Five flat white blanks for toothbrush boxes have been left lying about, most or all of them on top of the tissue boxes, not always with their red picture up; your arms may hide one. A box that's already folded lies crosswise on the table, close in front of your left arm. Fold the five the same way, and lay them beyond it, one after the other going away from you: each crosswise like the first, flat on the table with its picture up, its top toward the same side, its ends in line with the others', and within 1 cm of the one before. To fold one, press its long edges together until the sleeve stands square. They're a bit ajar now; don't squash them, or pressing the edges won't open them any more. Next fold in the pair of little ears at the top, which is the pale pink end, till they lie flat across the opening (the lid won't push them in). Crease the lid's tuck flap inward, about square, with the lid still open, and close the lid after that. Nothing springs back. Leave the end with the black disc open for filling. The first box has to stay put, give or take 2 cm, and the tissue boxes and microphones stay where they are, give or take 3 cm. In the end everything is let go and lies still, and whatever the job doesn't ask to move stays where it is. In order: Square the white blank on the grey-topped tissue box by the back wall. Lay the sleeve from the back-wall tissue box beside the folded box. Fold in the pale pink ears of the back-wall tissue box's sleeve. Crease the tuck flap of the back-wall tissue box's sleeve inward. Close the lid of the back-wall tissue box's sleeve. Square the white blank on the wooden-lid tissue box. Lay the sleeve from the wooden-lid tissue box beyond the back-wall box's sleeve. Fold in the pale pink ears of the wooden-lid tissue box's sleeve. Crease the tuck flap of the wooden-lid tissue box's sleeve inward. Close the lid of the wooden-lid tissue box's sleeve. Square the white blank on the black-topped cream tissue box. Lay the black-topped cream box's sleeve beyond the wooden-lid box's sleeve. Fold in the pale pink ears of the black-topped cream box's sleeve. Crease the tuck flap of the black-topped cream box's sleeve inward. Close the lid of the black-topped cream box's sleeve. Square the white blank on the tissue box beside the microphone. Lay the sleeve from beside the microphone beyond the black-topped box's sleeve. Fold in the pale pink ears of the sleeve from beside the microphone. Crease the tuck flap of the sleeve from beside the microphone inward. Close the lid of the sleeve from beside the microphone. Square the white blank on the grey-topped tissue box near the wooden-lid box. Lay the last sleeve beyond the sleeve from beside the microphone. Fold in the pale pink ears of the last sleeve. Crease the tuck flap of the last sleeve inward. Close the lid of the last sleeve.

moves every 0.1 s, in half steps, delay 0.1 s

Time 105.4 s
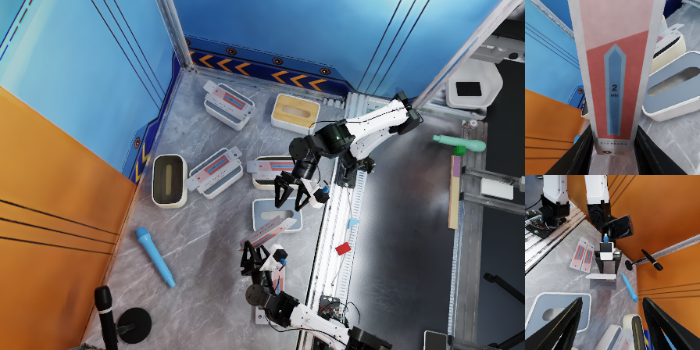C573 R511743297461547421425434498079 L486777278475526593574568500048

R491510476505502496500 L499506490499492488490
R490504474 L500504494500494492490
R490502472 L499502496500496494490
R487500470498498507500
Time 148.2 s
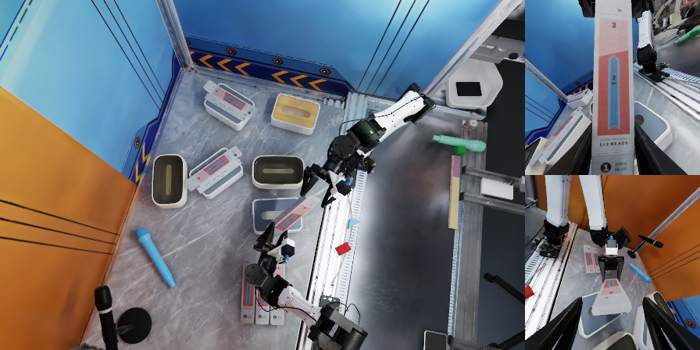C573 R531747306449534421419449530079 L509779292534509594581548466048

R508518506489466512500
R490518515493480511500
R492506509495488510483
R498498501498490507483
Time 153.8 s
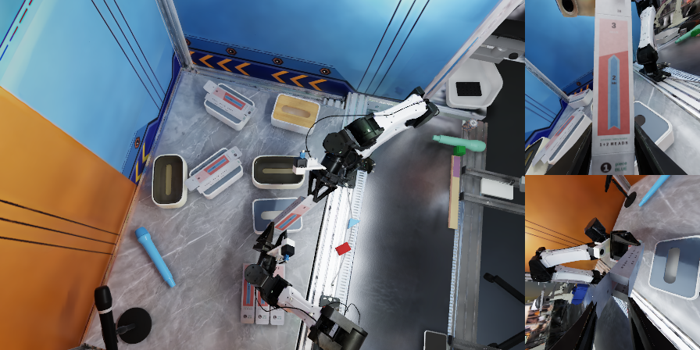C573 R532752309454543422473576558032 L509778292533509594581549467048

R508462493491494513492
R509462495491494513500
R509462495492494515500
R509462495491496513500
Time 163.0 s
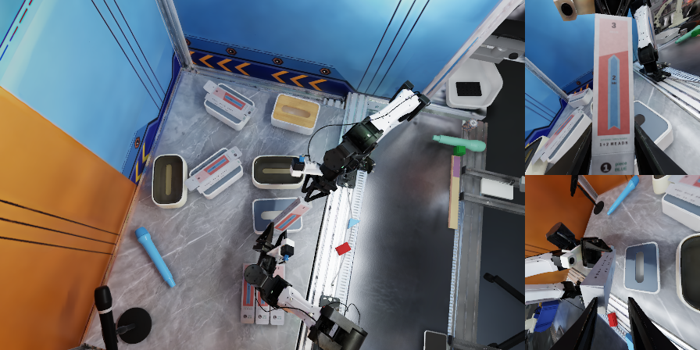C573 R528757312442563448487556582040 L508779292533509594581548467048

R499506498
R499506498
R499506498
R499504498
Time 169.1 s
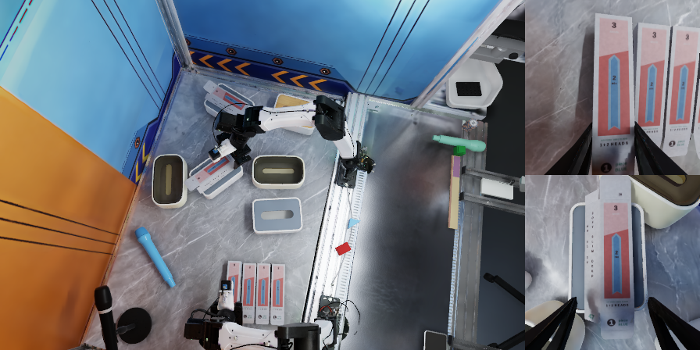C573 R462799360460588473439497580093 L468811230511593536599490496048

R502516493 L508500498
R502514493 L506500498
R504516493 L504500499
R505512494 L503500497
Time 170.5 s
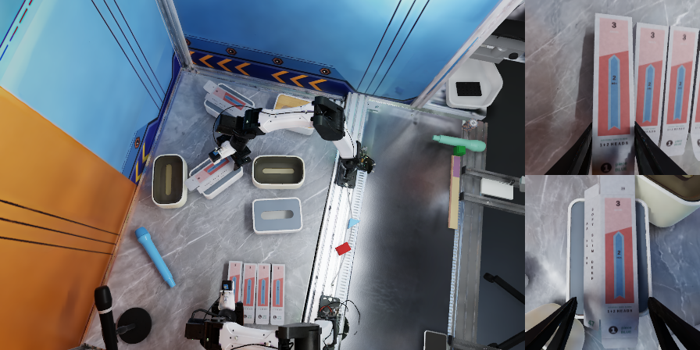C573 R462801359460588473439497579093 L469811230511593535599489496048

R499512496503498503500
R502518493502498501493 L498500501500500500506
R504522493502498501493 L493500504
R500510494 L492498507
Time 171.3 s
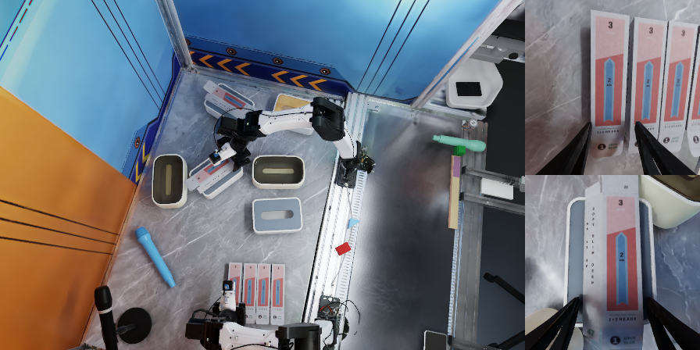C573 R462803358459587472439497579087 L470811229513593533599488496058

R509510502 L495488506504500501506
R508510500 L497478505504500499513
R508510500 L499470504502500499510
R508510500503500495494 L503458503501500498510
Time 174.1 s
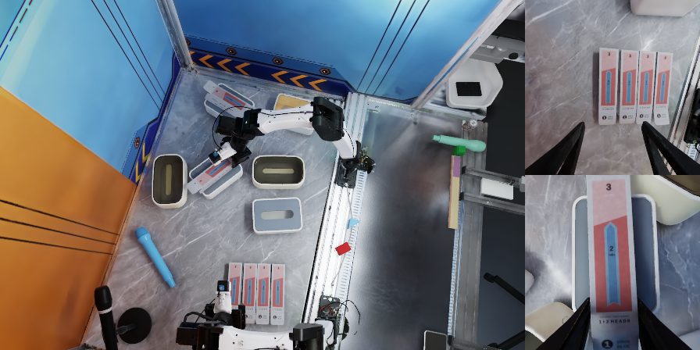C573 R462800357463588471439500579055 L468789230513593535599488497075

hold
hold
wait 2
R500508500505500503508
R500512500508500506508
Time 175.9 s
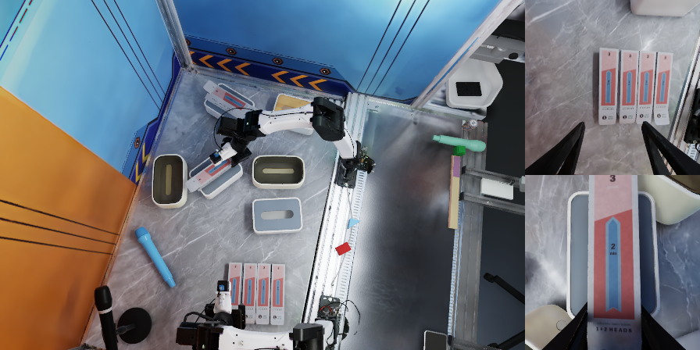C573 R463802358461588473439497579048 L468789230513593535599488497075

R503476497499500498490
R504460499
R504446499
R502426485495498504490 L504492507501500512507
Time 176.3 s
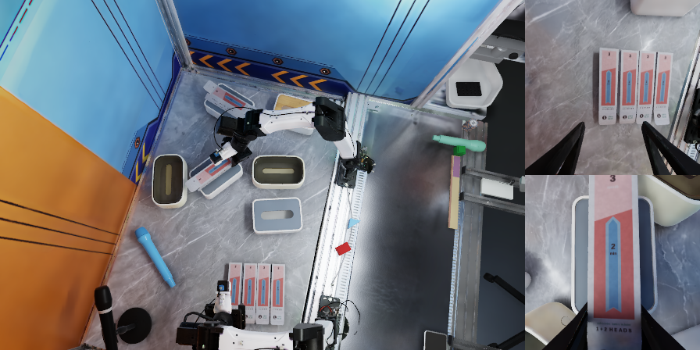C573 R463799358461588473439497579048 L468789230513593535599488497075

R506416471492494507490 L508486512505502524507
R526416440480480523490 L541466527510502533500
R541418415467466537490 L567452543513502536500
R567434395459456544490 L590438557519502536500
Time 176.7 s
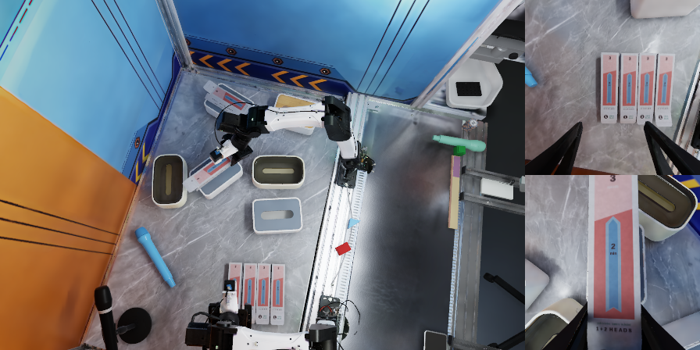C573 R466787352455583466435495576048 L474783232498593537600504494082

R570442385457452550490 L596432563524500532500
R569452381458448554490 L598434563529498527500
R569456380458448556490 L598438563531498520500
R567456382461446558490 L595440561534498515500
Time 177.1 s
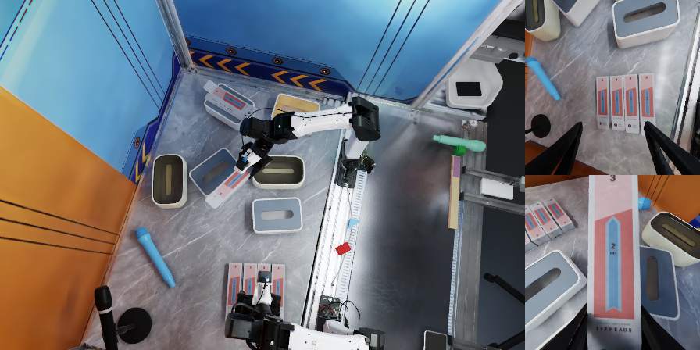C573 R482783335450564442421493561048 L492768242480585549596527492082

R570454383461444559490 L593440560535496513500
R571454387461442559490 L585440562538494510500
R574454390462440561490 L579438562542494508500
R572456399464436561490 L570436569546496507500
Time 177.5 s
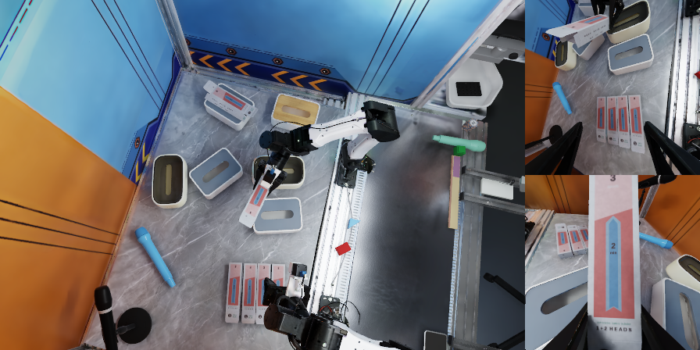C573 R497781316458538418410479537048 L513754252473568568591542494082

R574458405466434560490 L564436577550500506500
R563462423468438555490 L551442581550506506500
R556474435473442550490 L535452583550508506500
R537488458480454537490 L513468578543508504500
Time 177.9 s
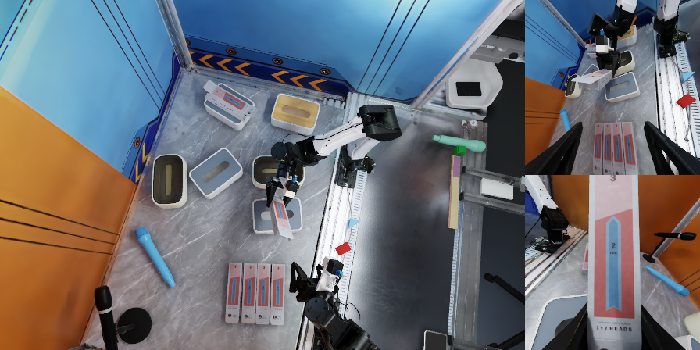C573 R505778304475518405409462517048 L527747262480551584588547492082

R527494471484462530490 L501476573539508505500
R510498485490474522490 L484482559531502505500
R500506492494482514490 L477488549525498505500
R497508497496490507490 L476490545518496505500
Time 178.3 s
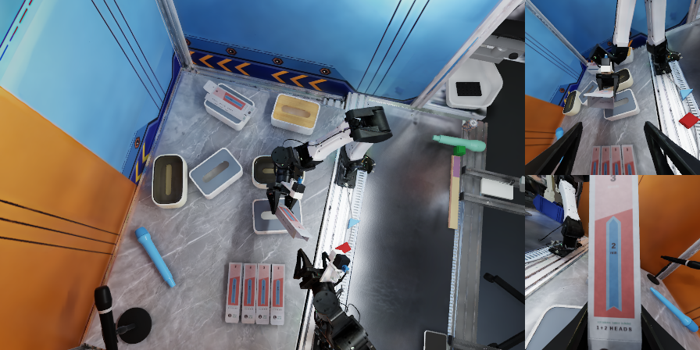C573 R508777301486510402413452507048 L530746270485540590587548493082

R495504497497492505490 L475494543514494504500
R495502497497494503490 L475500543509492503500
R496504499 L473508543506492500500
R494506500 L473514541504492499500
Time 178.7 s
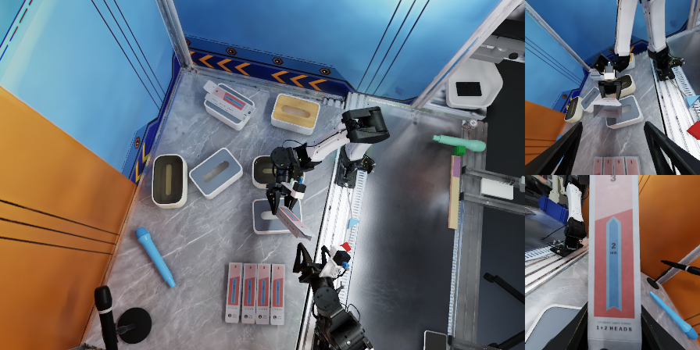C573 R508777300488509401414449506048 L529746274487536592586550493082

R494508500 L476514538502492499500
R494508500 L479510529502492499500
R496502499 L480506523504492501500
R496498501 L478504517504492501500
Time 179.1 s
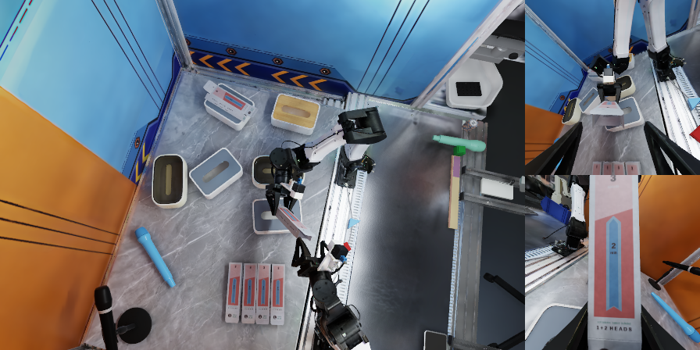C573 R508778300490509401414450505048 L529747277487536592586550492082

R498496501 L480506516504492499500
L479504514504492499500
L481506514502492499500
L483504511502492499500
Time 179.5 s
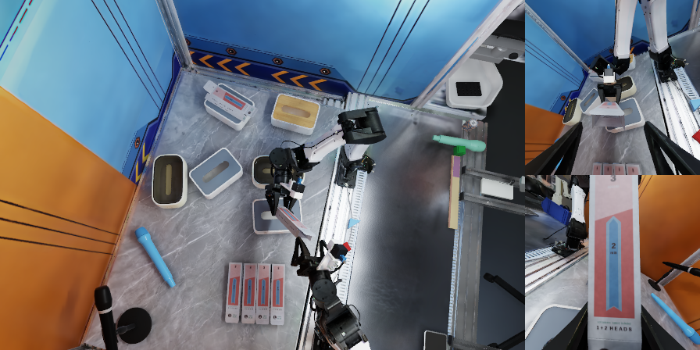C573 R508778300490508401414450504048 L528747278486536592586550494082

L488502508
L493498504
L497498503
L500498500
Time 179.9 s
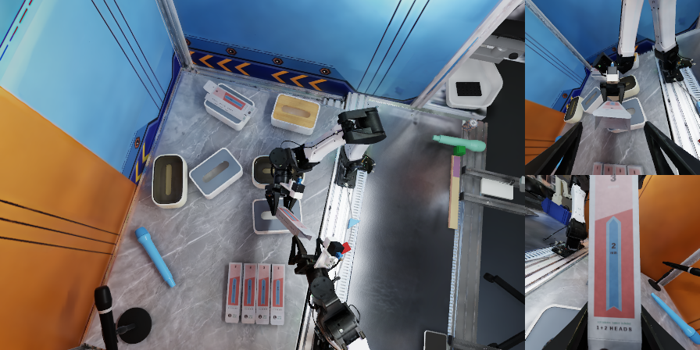C573 R508778300490508401414450504048 L526747279483535592587550497082

hold
hold
hold
L507504504499514504500
L513506509503526510500
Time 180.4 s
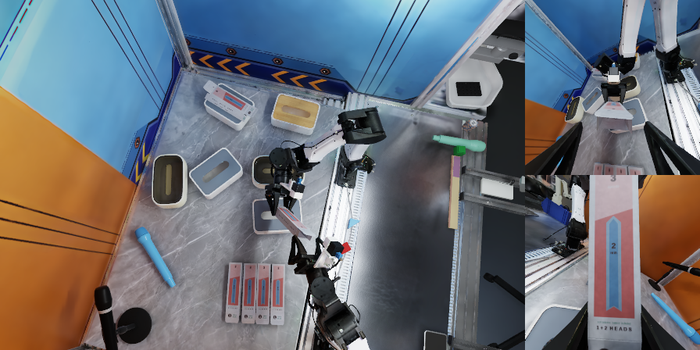C573 R508778300490508401414450504048 L526747279484534592587550497082

L505510509500522508500
L492512507500514506500
L495504504502508506480
L499500502502506506480
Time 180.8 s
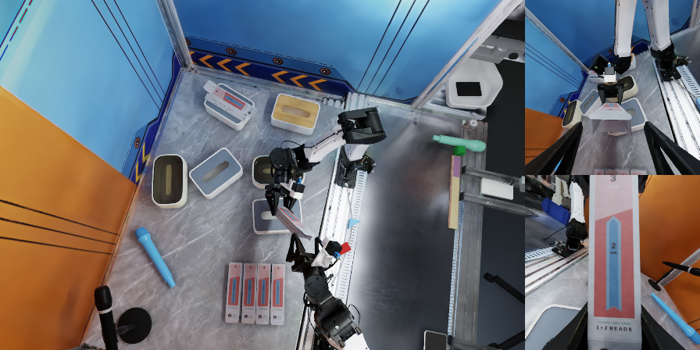C573 R508778300490508401414450504048 L525750280489535593585551491068

L504496501504506505489
L504494499503506503500
L504496499503506503500
L504496499501504504500
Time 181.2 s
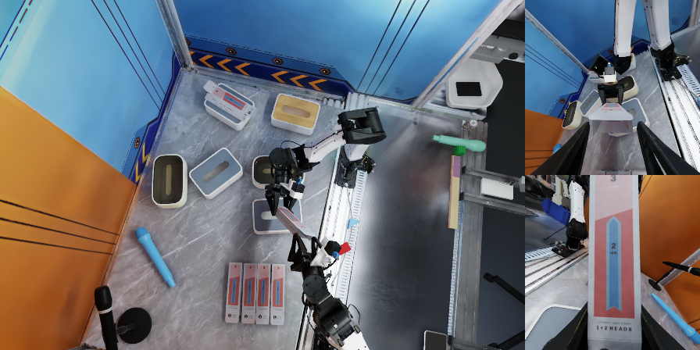C573 R508778300490508401413450504048 L526750280490535593585552490063

L502496499501504504461
L502496499501502502461
L502498499500502500479
hold
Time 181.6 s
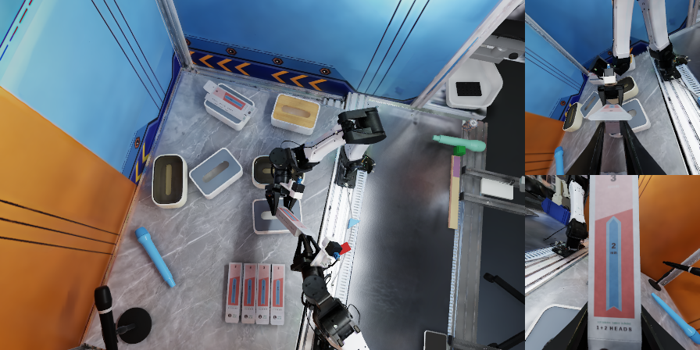C573 R508778300490508401413450504048 L526749280491534594584553489025

hold
hold
L495502506
L493504512500498500500
L491512517
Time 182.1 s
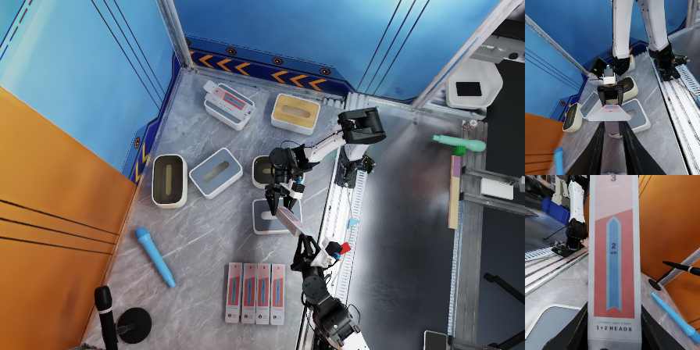C573 R507778300490508401413450505048 L526750280491534594584553489025

L492516521
L492516517
L495512512
L496510507
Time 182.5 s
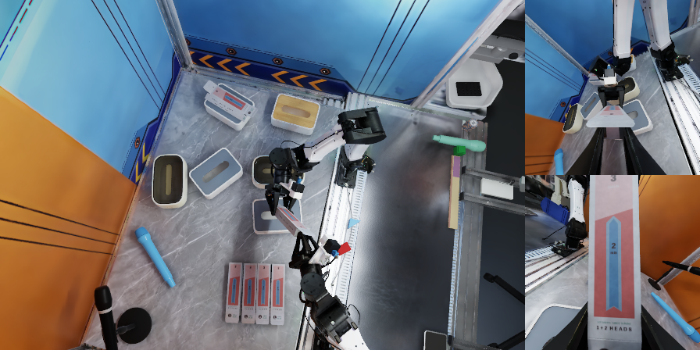C573 R507778300490509401413450505048 L525750282491533594583554489025

L495510506
L495510506
L495510506
L495510506
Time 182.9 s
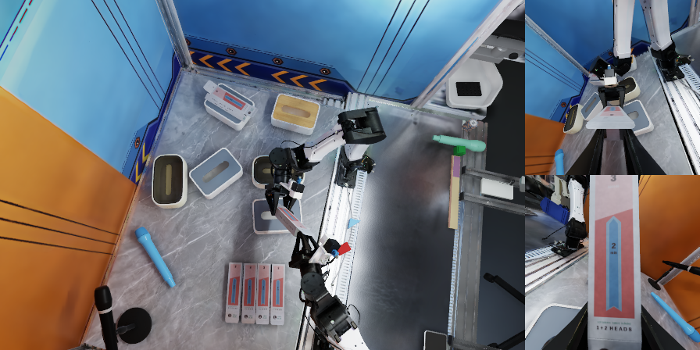C573 R507778301489509401413450505048 L524750283490533594583555490025

L497510503
L499510502
L501510502
L500510500
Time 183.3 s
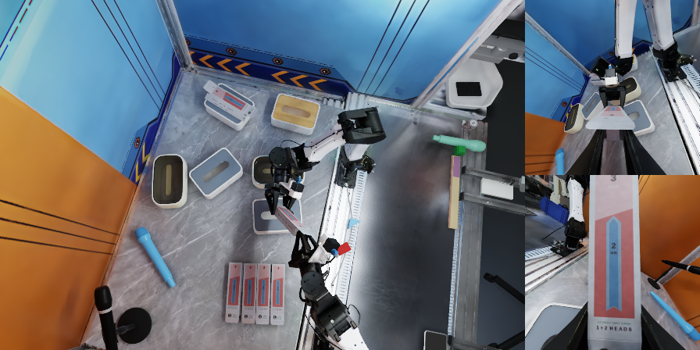C573 R507778301489509401413450505048 L524750283489532594583554491025

L500510500
L500510500
L500510500
L500508500
L500508500
L500508500
L500508500
L509504483497504484500
L519500465500506471500
L518492442501488439500
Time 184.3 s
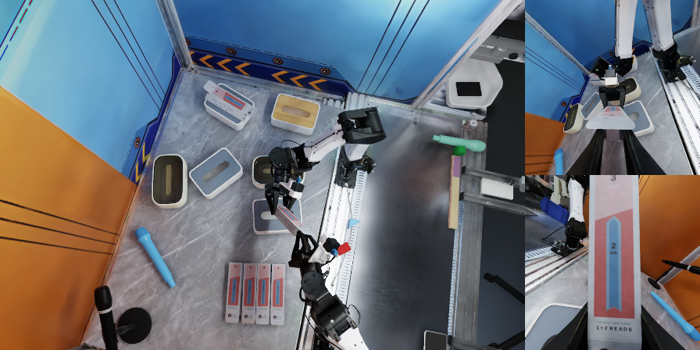C573 R507778300489509401413451505048 L525751282492532594585551490024

L515482425499466413500
R498498507 L514468427500448394500
R498500507 L515446437504438386500
R496502507 L516432456511432384506
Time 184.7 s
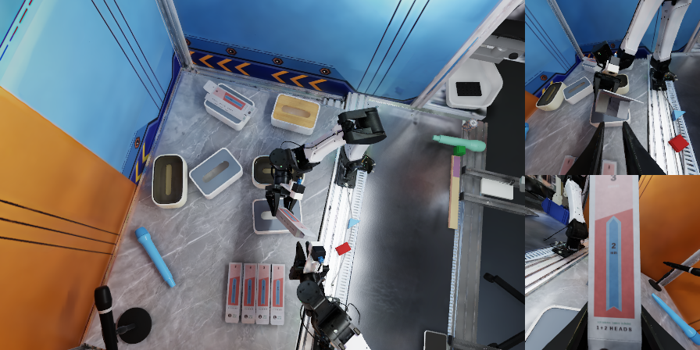C573 R508778299491508401414450504048 L525750274489540591599507509024

R495502506 L511434467515426383506
R497502503 L512452486518424378516
R497502503 L508460500519424375513
R497502503 L504468513519434394517
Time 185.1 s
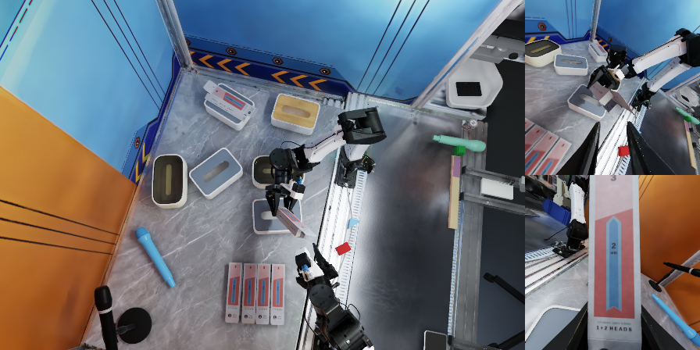C573 R508777300491508401414450504048 L528744273484545588579452539041

R497502503 L500470521518444413511
R498502501 L498472521515468454506
L497466520515488487500
L494458516516496504500
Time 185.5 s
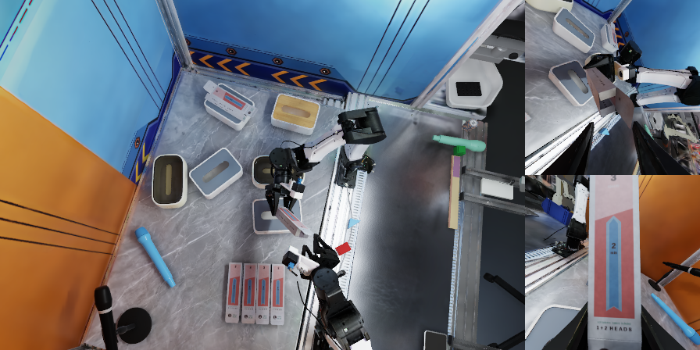C573 R508777300490508401414450504048 L529748278484551584549430552052

L498458515517500509500
L497462511515500508487
L497464509515500508487
L497466505512500507478
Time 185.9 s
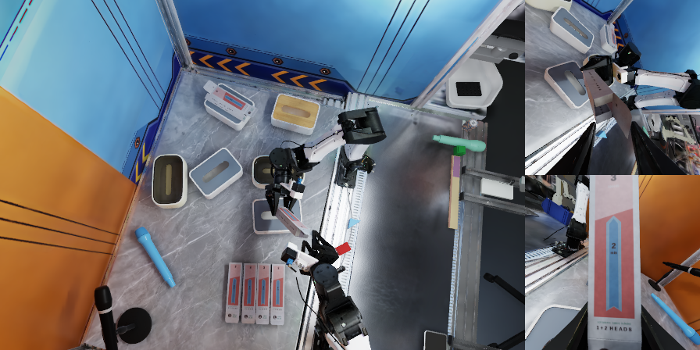C573 R508777300490508401414450504048 L529747280485550585549429550040

L499468502512500507485
L499466498512500507492
L499466498512500507500
L499464496512500507500
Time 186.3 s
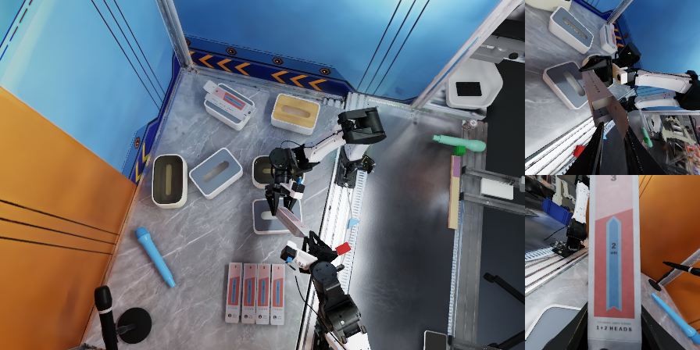C573 R508778300490508401413450504048 L529747281485550585549429550026

L501464496512500507500
L499468496511500507500
L499476498508500506500
L499478498506500505500
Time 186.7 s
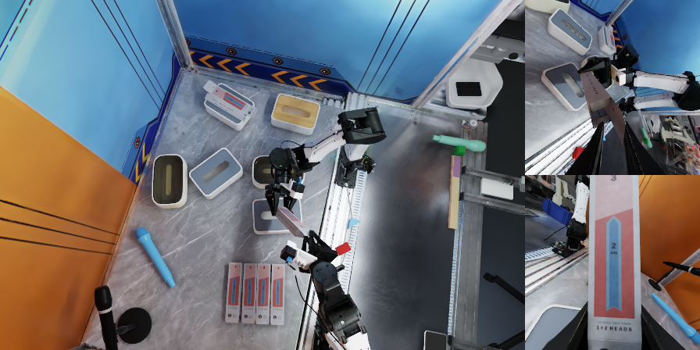C573 R508778300490508401413450504048 L528746282484548586550428549025

L499482498
L499486498
L499492498
hold
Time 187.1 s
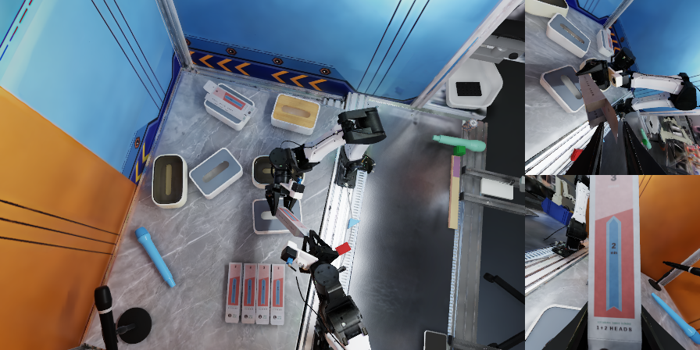C573 R508778300490508401413450504048 L528744281483546587551428548025

hold
hold
L503498495
L502498493
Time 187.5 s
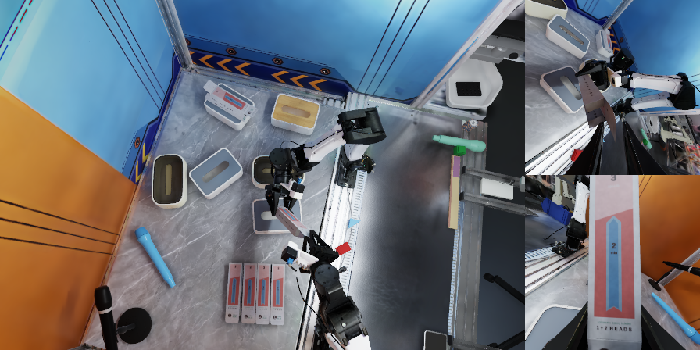C573 R508778300490508401413450504048 L528744281483546587551428547025

L502498493
L503504495
L503508495
L503510497
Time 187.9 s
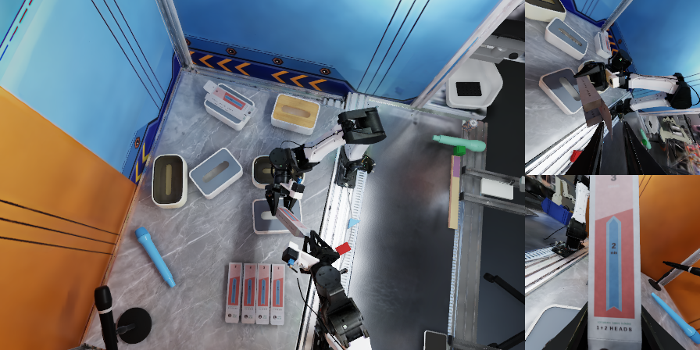C573 R508778300490508401413450504048 L528742281483544588552428546025

L503510495
L503510497
L501508498
L499504498
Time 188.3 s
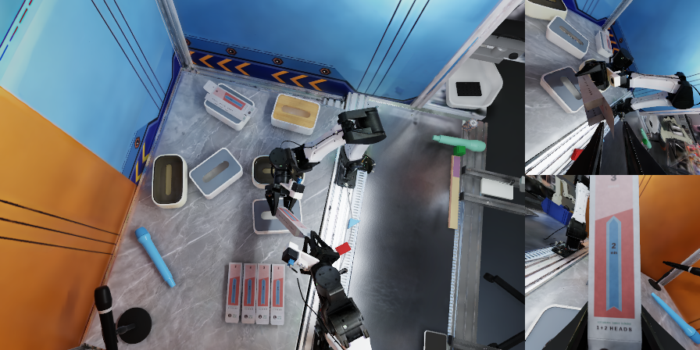C573 R508778300490508401413450504048 L529743281483546587551428547025

L500504500
hold
hold
hold
L500502500500500500475
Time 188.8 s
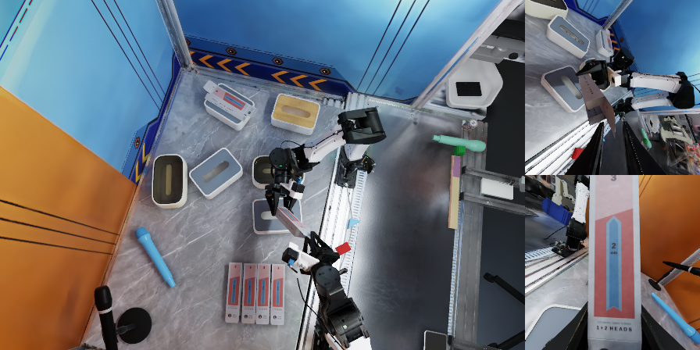C573 R508778300490508401413450504048 L529743280483546587551428547017

L500502500500500500475
L500502500500500500492
hold
hold
